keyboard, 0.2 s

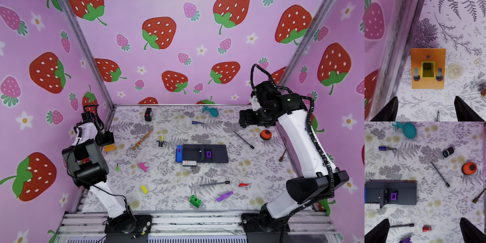R 307 575 474, -1 89 45, 100 1 1, 92. L -429 793 496, -9 96 25, 95 1 32, 73. Camera 883, 0 77 64, 100 0 0

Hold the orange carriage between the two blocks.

L> d1 f5
